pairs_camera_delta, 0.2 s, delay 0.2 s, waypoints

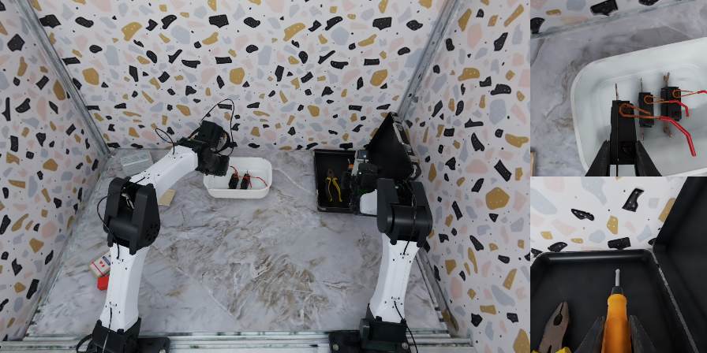R 326 -22 1072, 11 -46 88, 99 10 -6, 20. L -161 -28 998, 9 16 98, 98 17 -12, 23. Camera 855, 3 -66 -75

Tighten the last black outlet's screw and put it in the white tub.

R: position x=+0 y=+5 z=+6 rotation rx=+1.1 ry=-0.1 rz=+0.1 grip=-20 | L: position x=+1 y=+13 z=+30 rotation rx=+0.6 ry=+0.2 rz=+0.1 grip=-23
